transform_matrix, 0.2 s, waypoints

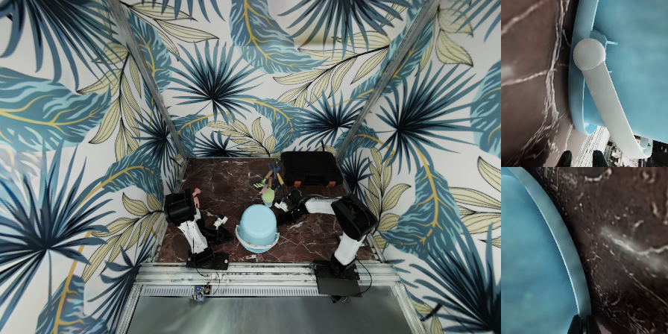R 201 -39 18, -25 66 -71, 24 -66 -71, 4. L 108 200 28, 0 -93 -37, 9 -37 92, 16. Camera -133 90 914, 64 4 -77, 6 -100 0
right matrix: 0.938 0.242 -0.249 0.201 0.347 -0.663 0.663 -0.039 -0.005 -0.708 -0.706 0.018; gripper: 0.004
left matrix: 0.996 0.092 0.004 0.108 0.038 -0.371 -0.928 0.200 -0.084 0.924 -0.373 0.028; gripper: 0.016

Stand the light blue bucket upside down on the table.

right matrix: 0.942 0.234 -0.241 0.202 0.336 -0.691 0.640 -0.048 -0.017 -0.683 -0.730 0.018; gripper: 0.001
left matrix: 0.993 0.115 0.004 0.106 0.046 -0.367 -0.929 0.201 -0.105 0.923 -0.370 0.027
